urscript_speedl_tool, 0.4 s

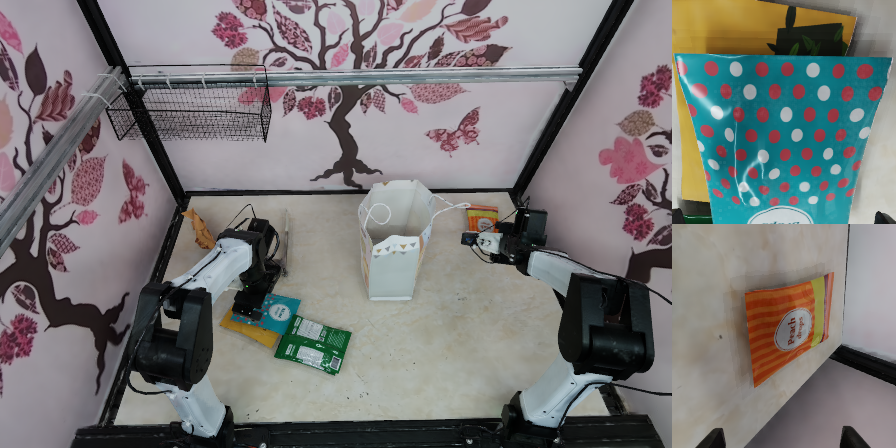R 442 773 599, 13 66 74, 11 -75 65, 59. L -188 807 427, 0 100 1, 27 -1 96, 93. Camera 884, 0 76 64, 100 0 0

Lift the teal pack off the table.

speedl(in_tool([0.002, 0.002, 0.003, 0.00, 0.00, 0.01]), a=5) # right
rq_move(92) # right
speedl(in_tool([0.000, 0.000, 0.001, 0.00, 0.00, 0.00]), a=5) # left
rq_move(0) # left
